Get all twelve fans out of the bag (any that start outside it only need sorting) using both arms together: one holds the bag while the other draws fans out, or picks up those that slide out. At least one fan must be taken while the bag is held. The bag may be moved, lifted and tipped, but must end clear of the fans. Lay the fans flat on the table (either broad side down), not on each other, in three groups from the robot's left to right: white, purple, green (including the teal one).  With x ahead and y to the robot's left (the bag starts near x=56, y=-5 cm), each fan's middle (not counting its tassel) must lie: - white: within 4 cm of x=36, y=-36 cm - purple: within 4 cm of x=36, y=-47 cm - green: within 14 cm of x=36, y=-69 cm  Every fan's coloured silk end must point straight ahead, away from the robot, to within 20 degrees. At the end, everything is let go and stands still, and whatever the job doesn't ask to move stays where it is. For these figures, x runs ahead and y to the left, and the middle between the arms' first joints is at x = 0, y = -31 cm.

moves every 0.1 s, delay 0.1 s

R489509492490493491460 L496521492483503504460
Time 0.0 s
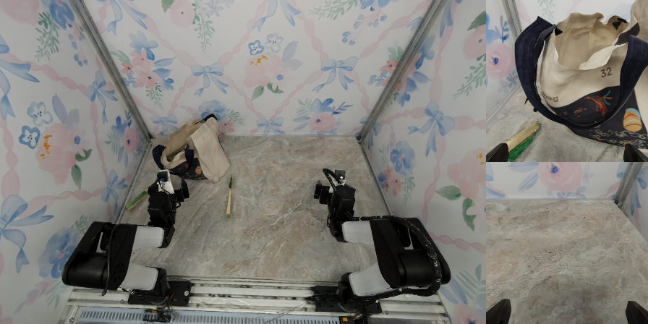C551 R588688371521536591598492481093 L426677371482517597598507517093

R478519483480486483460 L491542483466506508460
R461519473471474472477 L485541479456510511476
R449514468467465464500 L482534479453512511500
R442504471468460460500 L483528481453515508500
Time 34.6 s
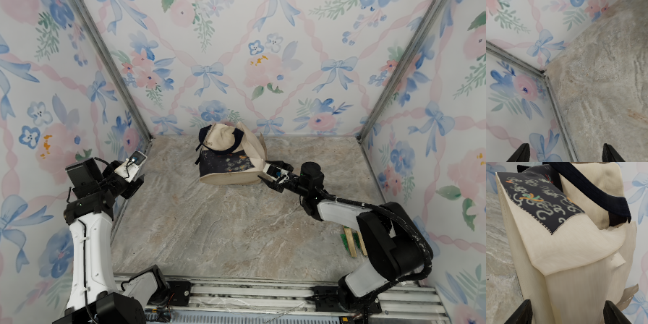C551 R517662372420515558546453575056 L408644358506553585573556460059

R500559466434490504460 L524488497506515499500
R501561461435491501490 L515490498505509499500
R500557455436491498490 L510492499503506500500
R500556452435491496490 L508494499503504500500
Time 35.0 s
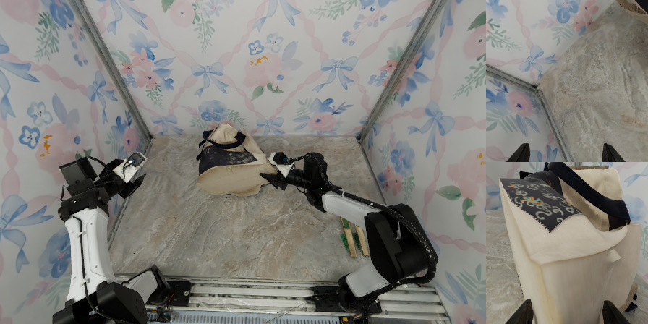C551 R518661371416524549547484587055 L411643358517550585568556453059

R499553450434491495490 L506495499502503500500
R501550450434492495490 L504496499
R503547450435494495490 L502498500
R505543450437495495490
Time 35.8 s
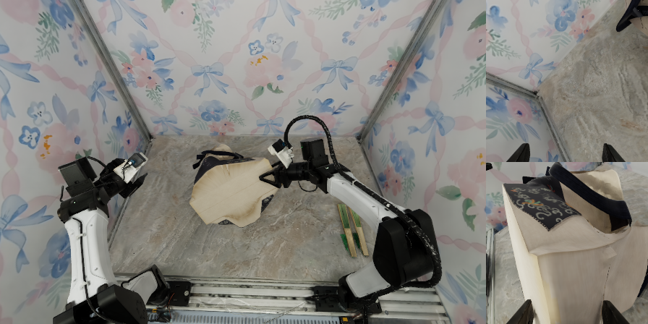C551 R517657361414545523543539581054 L413641358520548585566557452059

R506522454448498494490
R505517455450498495490
R505510455453498497490
R505503453456498499490
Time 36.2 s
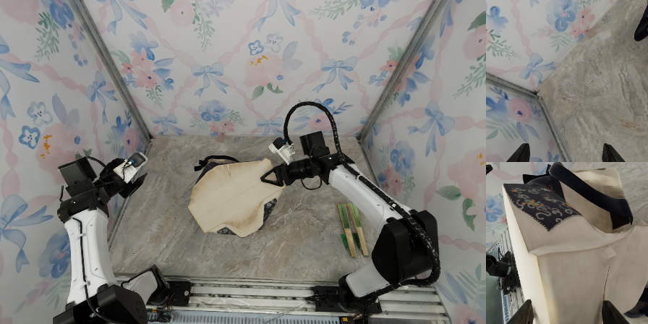C551 R518654356416553513547557568054 L413641358520548585566557452059

R504497451458499501490
R504490450459499502490
R502481455463499504490
R501472460468500505490
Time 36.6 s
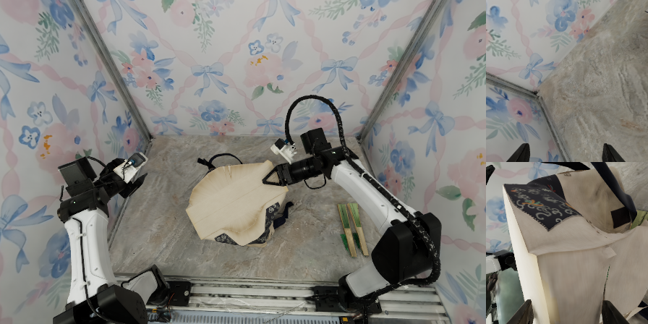C551 R520650350417556505550569552054 L413641358520548585566557452059

R497465469479501505490
R495463476488503505490
R495470480492502503490
R494480483493500501490
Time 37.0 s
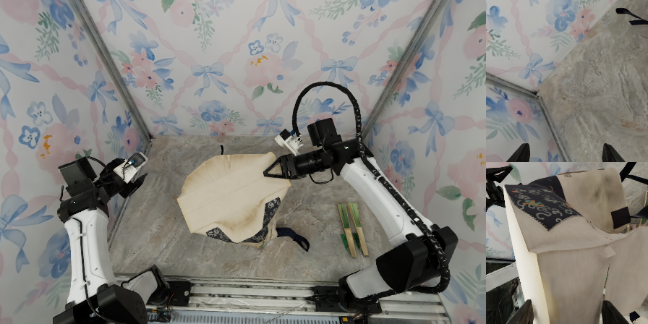C551 R519634346414550508547574547054 L413641358520549585566557452059

R495499488490498499490
R497515491487498496490
R499525491485498495490
R499526491485497495490
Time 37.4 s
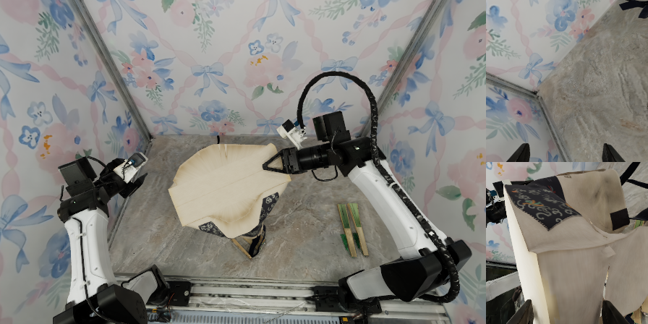C551 R518625345412545511544574551054 L413641358520549585566557452059

R499526491486497495490
R499526491486497495490
R500526491486497495490
R500524492487497495490
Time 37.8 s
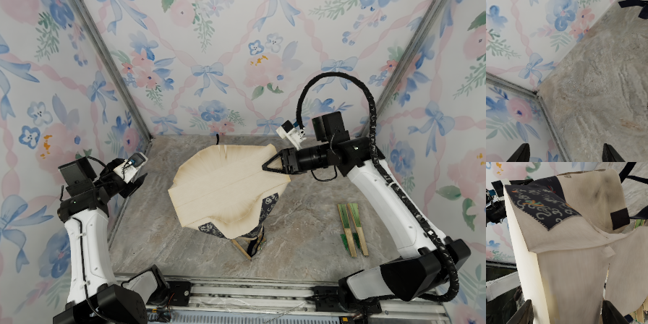C551 R517626345412546510545575549054 L413641358520549585566557452059

R501518492490498496490
R502510491493498498490
R502504492496498499490
R501502494
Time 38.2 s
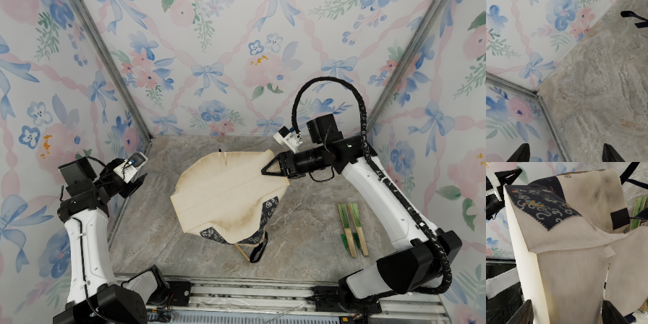C551 R517631344414550505547577543054 L413641358520549585566557452059

R501500497
hold
hold
hold
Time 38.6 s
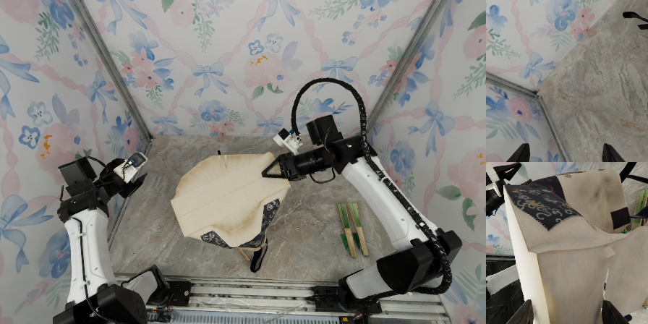C551 R518631342414550502547578542054 L413641358520549585566557452059

hold
hold
hold
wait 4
R493486517517502504490
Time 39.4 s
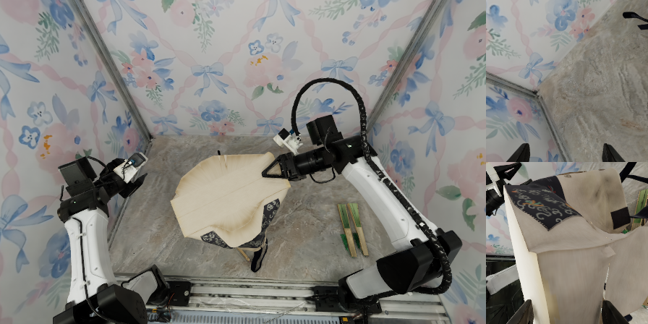C551 R518631342414550502547578542054 L413641358520549585566557452059

R487474533534504507490
R480461546553507511490
R477453550565509512490
R476452550571511513490
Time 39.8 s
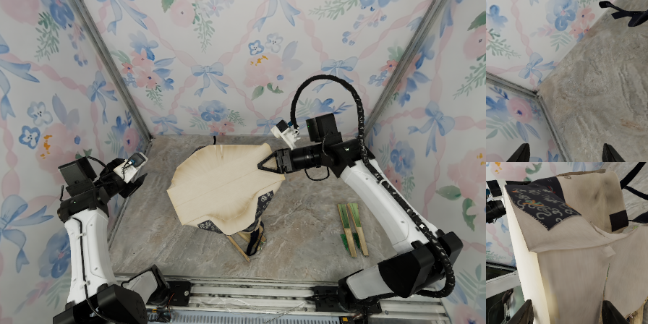C551 R513628350411543516543566562054 L413641358520549585566557452059

R477450551574512513490
R477466550572511510490
R477478548570511507490
R471497552568508500490
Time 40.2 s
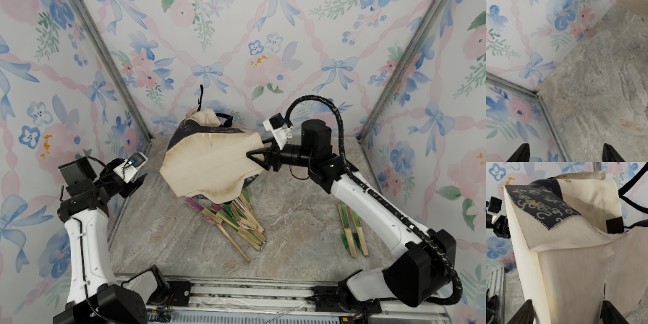C551 R505623362409519538541521589054 L413641358520549585566557452059

R466514555566506493490
R464519554567505490490
R465515550568505491490
R466508546566503493490
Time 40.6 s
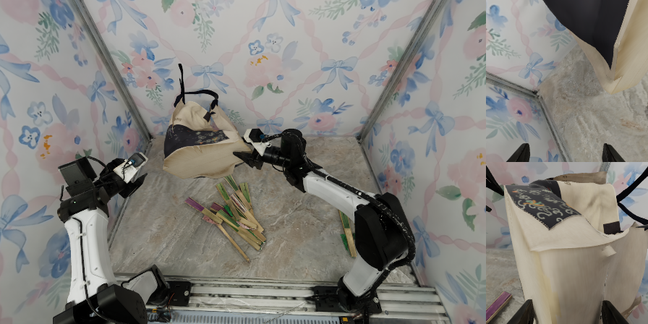C551 R493638378409507540536469588053 L413641358520549585566557452059

R468505543563502494490
R470513540553501494490
R471525537543500494490
R471537534537500493490
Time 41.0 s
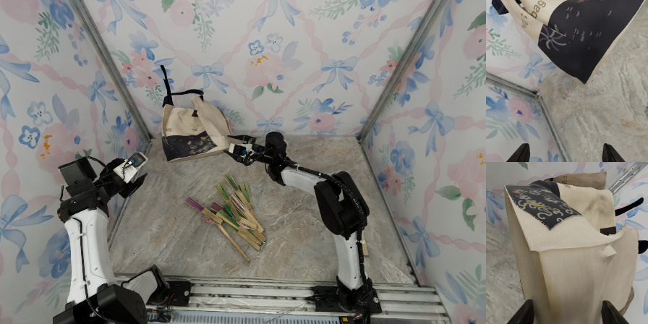C551 R482650393407498537526426562053 L413641358520549585566557452059

R472545533533500492490
R472546532532500492490
R473543532532500493490
R477532527528501494490 L498499514501495500500
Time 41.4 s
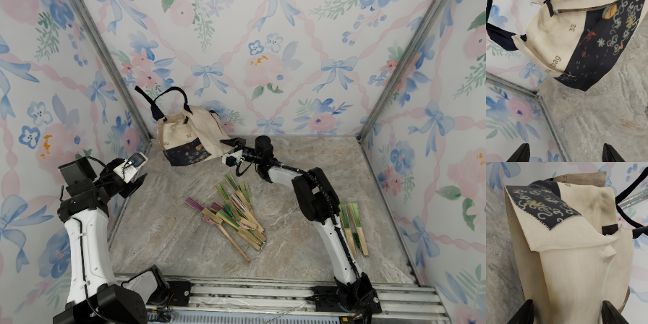C551 R473667404405497531515409538053 L413641358520549585566557452059

R482527521523502495490 L497497528502489501500
R486526515517503495490 L499498544503485500500
R488528513513503495490 L499497552504481500500
R490522512511503497490 L498497555504480499500
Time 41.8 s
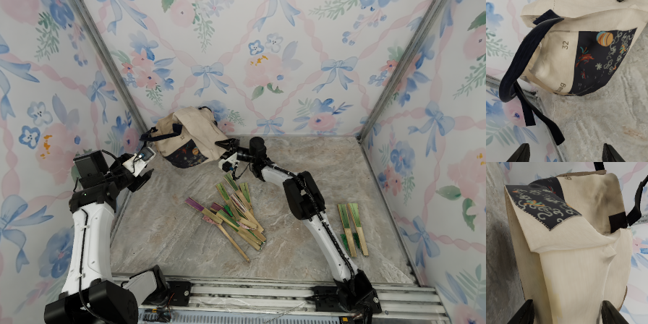C551 R468674410404495526510402515053 L417644366517551584567557453059

R492517512509504498490 L498495554504479500500
R495513510504505499490 L498492552505480500500
R497510508501505499490 L500491550505481500500
R498509506499505499490 L499487541506486500500
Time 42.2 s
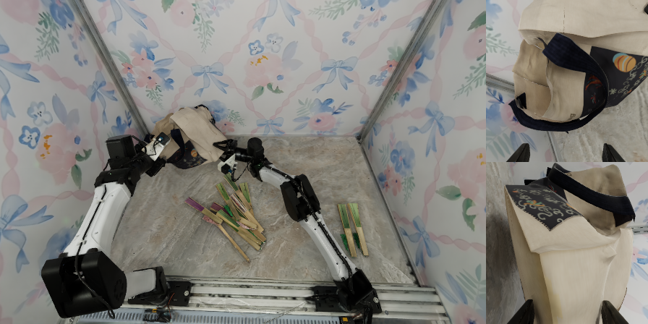C551 R466677411403493524508400505053 L422647382506553584572556460059

R499509506499505500490 L499484531506490499500
R499510507498505500490 L496484518506492499500
R499509507498506500490 L495486510505494499500
R499509506498505500490 L496491505504496499500
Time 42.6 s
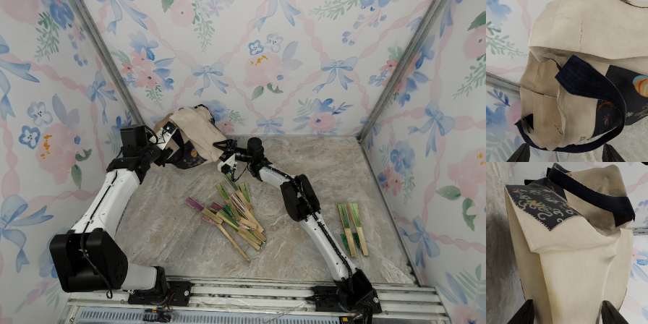C551 R465677411403493524508400504053 L424645391499552585574557466059

R500509506498505500490 L496493504504497499500
R501509505498504499490 L497494504503497499500
R502508505498503499490 L497494504503498499500
R502507504498502499490 L498495504503498499500
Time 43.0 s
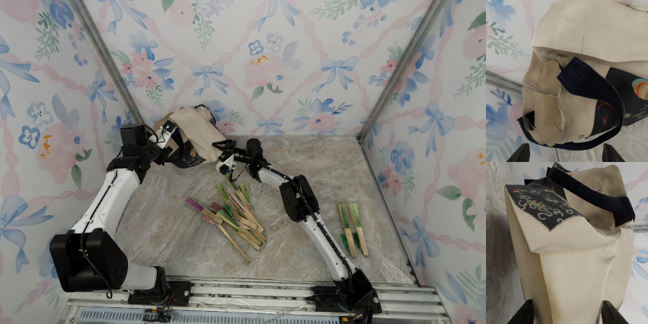C551 R465677412404493527508400503053 L423644391498551586575558467059

R502507503 L499496503503499500500
R502507502 L499497502
R502507502
R502507502
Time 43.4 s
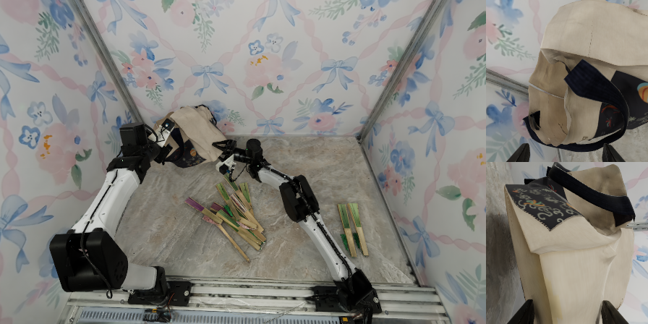C551 R465678412404493527509400503053 L423643392497549587576558470059

R501506501 L500503499
R501506501 L500503499
R500506500 L500503499
R500506500 L500503499
R500506500 L500503499
R500505501 L500503499
R500505500 L500503499
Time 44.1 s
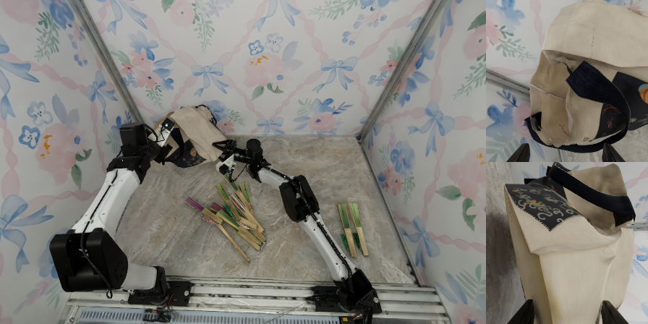C551 R465678412404493528509400503053 L423642392497548588576558471059

R500505500 L500503499
R500505500 L500503499
R500503500 L500503499
R499503500
R500503500
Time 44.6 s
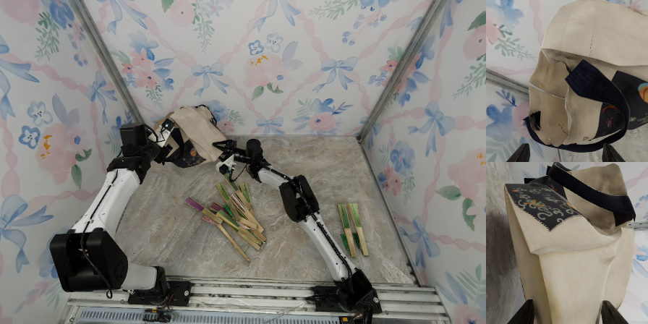C551 R465678413404493528509400503053 L423643392497549587576558470059

R500503500
R500503500
R499503499 L498506511501500500491
R499503500 L496512521502500500490
R500503500 L494522531502500500494
R500503500 L493527536
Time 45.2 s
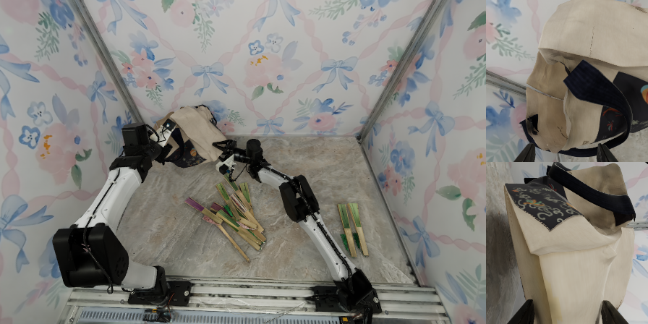C551 R465678413404493528509400503053 L423646395497549587576558470050

R500503499 L494521535502500500500
R499503499 L495514533502500500500
R500503500 L495501528503500500500
R500503500 L496490526505500500500
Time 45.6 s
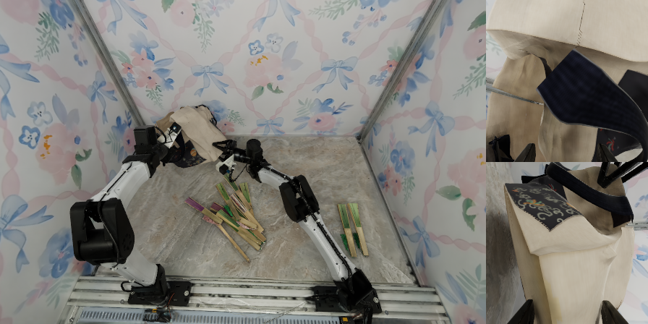C551 R465678413404493528509400503053 L422659404497553585576556467050

R500502500 L497486518505500500500
R499502499 L497486512505500500500
R499502499 L497487508504500500500
R500502499 L497488507504500500500
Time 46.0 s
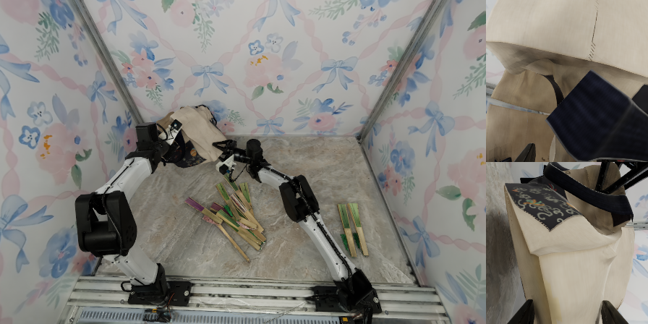C551 R465678413404493528509400503053 L422659408497552585576557468050

R500502500 L498488506504500500460
L498488506504500500460
L498490506503500500468
L498494504502500500489
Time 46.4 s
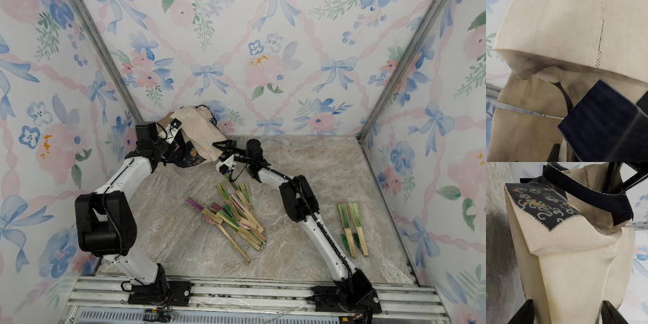C551 R465678413404493528509400503053 L422657409497550586576557469009

L499497502501501500493
L500499501501501500493
L500499501501501500494
hold
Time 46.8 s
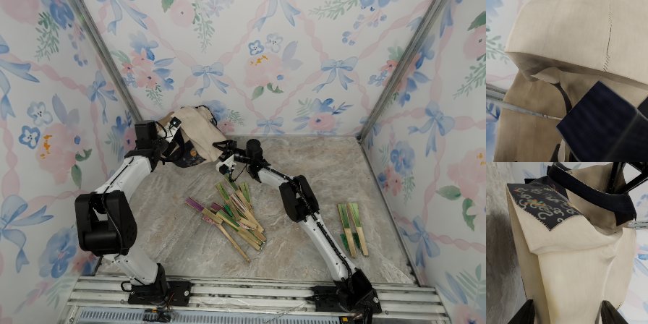C551 R465678413404493528508400504053 L421656410497550587576558470007

hold
hold
hold
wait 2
R500499499500500500540
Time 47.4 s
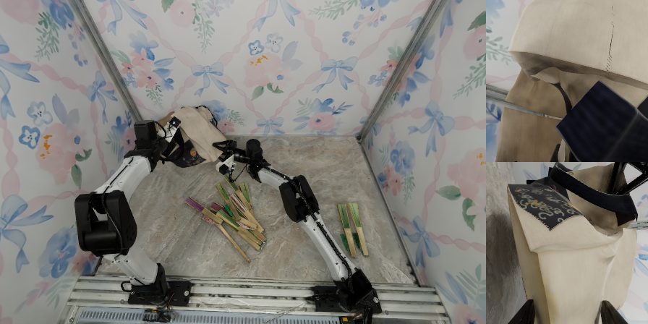C551 R465679413404493528508400504052 L421656410497549587575558470006

R500499500500500500540
R500497500501500501533
R501480500506500504500 L501503498
R501474500508501505500 L501502498
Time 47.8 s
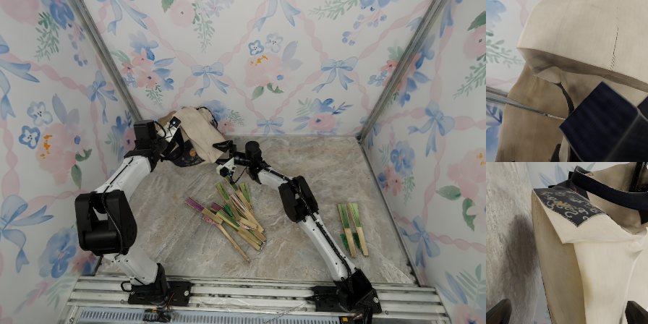C551 R465686412404500528504401512092 L421656410497548588574559470006

R501474500508501505500 L501502497
R501475500508501505500 L501502498
R501475501507501505500 L501502498
R501477501506501504500 L501502498
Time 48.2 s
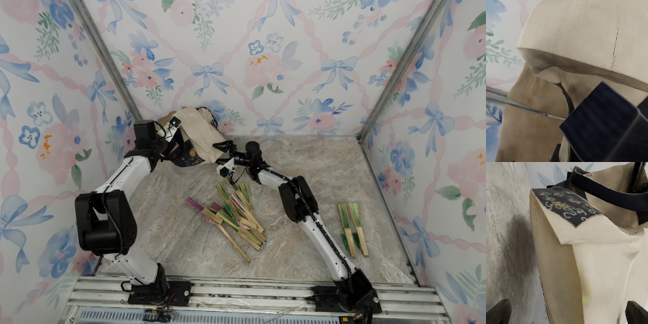C551 R465685412404498528505401510092 L421656410497548588575559470006

R513471497507500505500 L501502498
R526464493509500506500 L501502498
R547469484503500504500 L501502498
R563468479499501504500 L500502498
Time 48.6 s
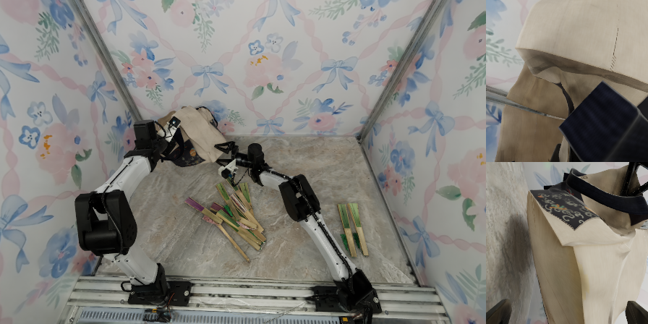C551 R469685410404496529506400507092 L421656410497548588575558470006

R552473473476505502500 L500501498
R533478469456508501500 L500501498
R512482462442510500500 L504494498505502506494
R501489456435511499500 L508486498511503511494
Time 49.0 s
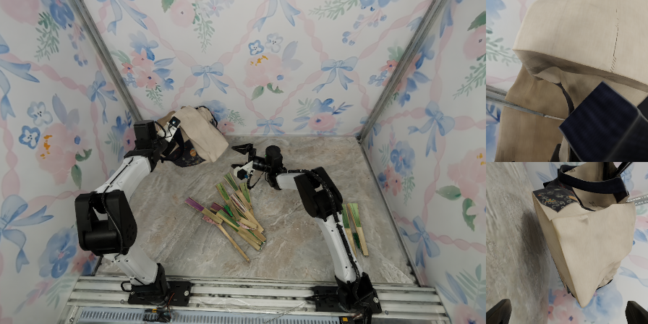C551 R486680402407505536508406533092 L421656410497549587576558470006

R501500452432517496460 L510487495513505515494
R505512449430522491460 L512484494515505517494
R511520447430527487472 L510491492512505515494
R514523445431530485493 L510501490508504513494
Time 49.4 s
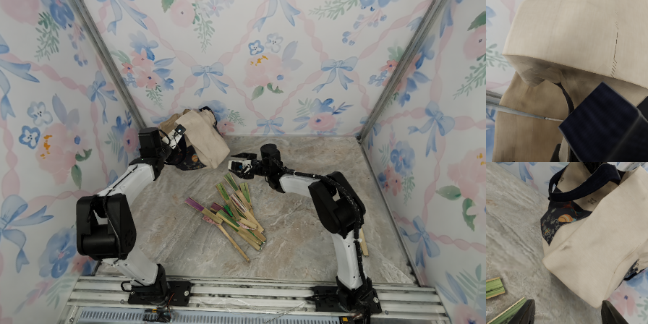C551 R485674387413529540516440578051 L425660407498545589569565469006

R519527441435536481500 L505498494506503509494
R522530438439540477500 L502492498506501507494
R524526437445545474500 L499484502506500505494
R525519437451548473500 L498483502506500505494
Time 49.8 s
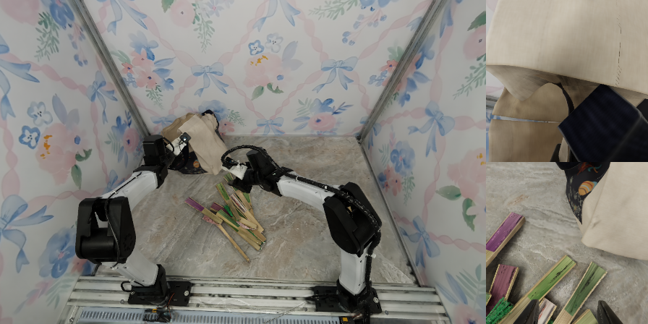C551 R487679369433565537539488591046 L427664404499544590564569467006

R527515438462550471500 L498484502506500504494
R528514438470551469500 L498484502506500504494
R520514452479541474500 L498486501505499503494
R515517467485531480500 L498492501503499503494
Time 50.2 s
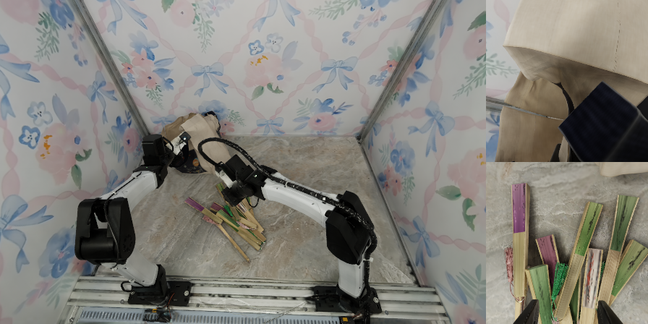C551 R486678351464588532573505568046 L427661404499541591563572469006

R518518483490521485500 L499497500
R518513492493513489500
R513507496496507493500
R508505498497504495500
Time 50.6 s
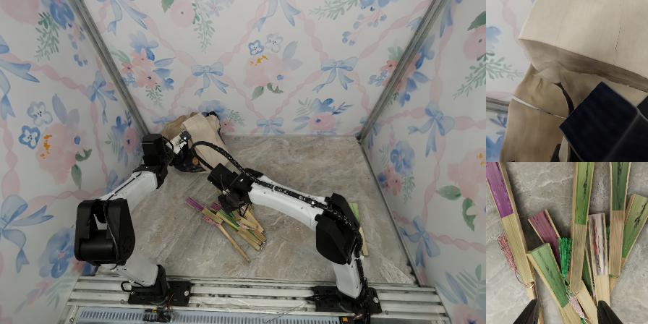C551 R488681345480594529585502553046 L427660405498539592561573471006

R506505498498502496500
R505505498498502496500
R504504499498501497500
R502503499
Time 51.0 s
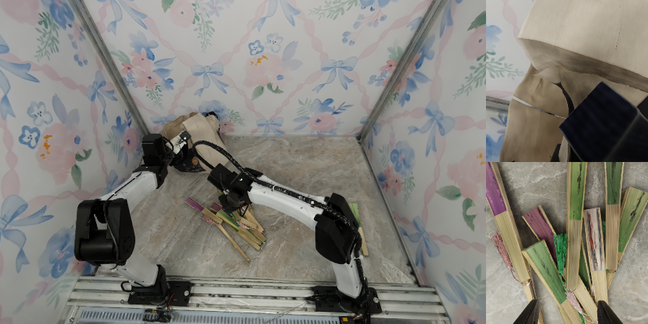C551 R489682345483594528586501550046 L427660405497539592561574471006

R501502499
hold
hold
hold
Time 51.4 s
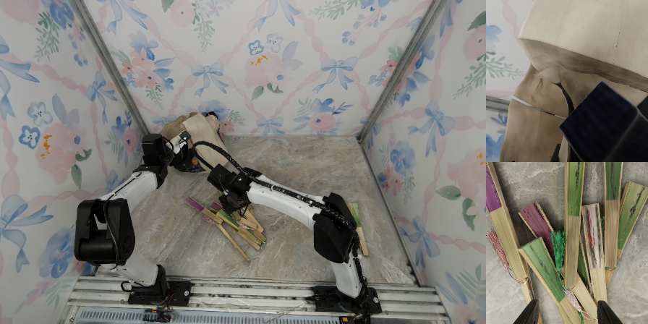C551 R490682345485595527587500550046 L427660405497539592561574471006

hold
R495506511502500500500
R490513521503500501500
R482522538505501502500
R478527553507502502500
R475523561509502504500
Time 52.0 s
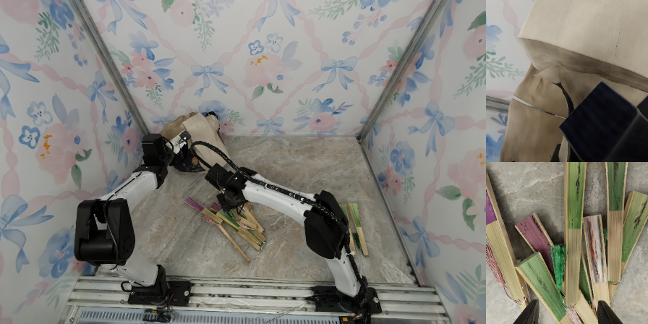C551 R486688351485595528588499548046 L427660405497539592561574471006

R473518561510502504500
R475504548510500506500
R476492538510500507500
R483497523508499507500
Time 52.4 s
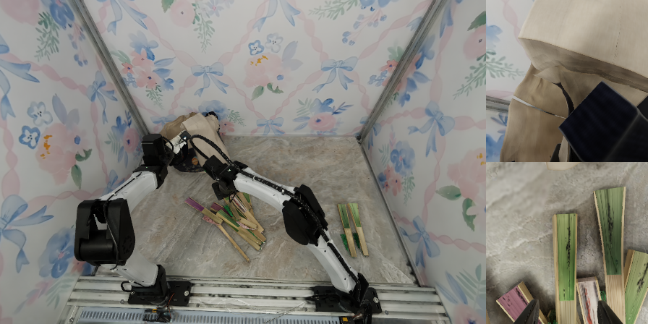C551 R479695368483592536590499545046 L427660405497539592561574471006

R486505516507499507500
R493523509504498504500
R499536505502498501500
R502534503501498499500
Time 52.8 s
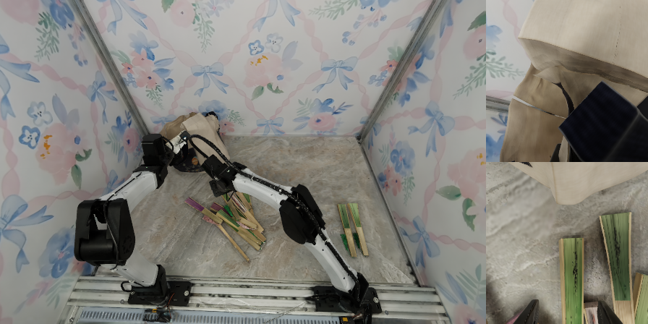C551 R476697371478589540590502544046 L427660405497539592561574471006

R502530502501498499500
R502523502
R503519502500499499500
R502515502
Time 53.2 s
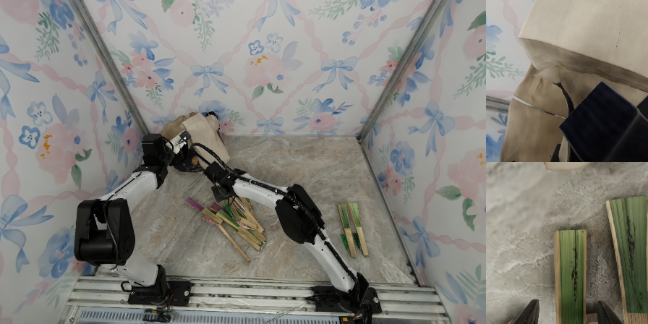C551 R476705371479589540589501545046 L427660405497539592561574471006

R502514503
R502514502
R503515501
R504515501
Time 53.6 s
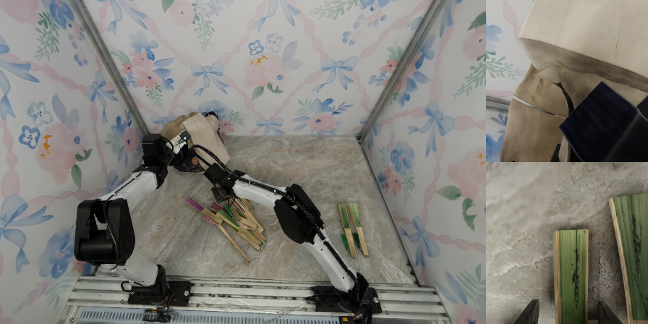C551 R476707371479589540589501545046 L427660405497539592561574471006

R504513500500499498500
R504511501
R504510501
R504509501
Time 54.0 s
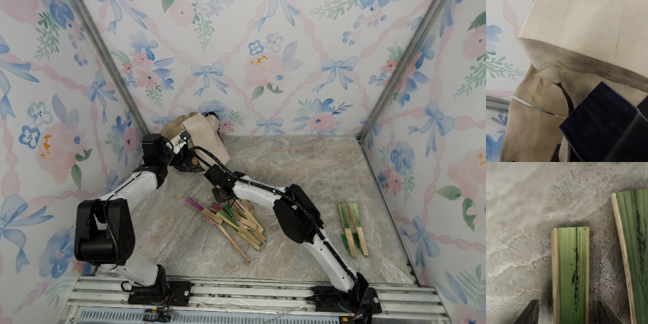C551 R476709371479589540589501545046 L427660405497539592561574471006

R504508501
R504508501
R504507501
R503505501
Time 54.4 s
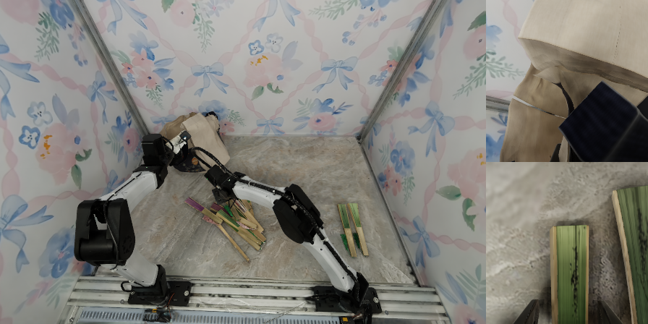C551 R477710371480590540589500545046 L427660405497539592561574471006

R502503501
R501503499
R501503499
R501502499
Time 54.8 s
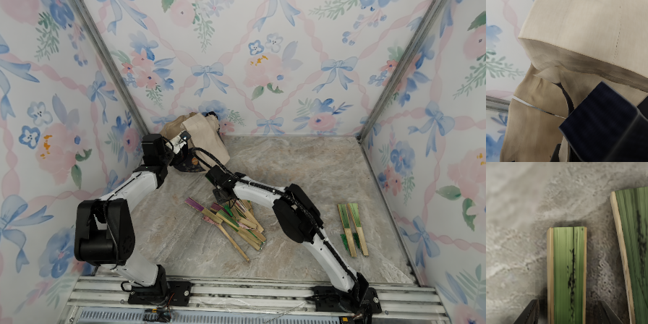C551 R477710371480589540589500546046 L427660405497539592561574471006

R501502498
R501501498
R501501498
hold
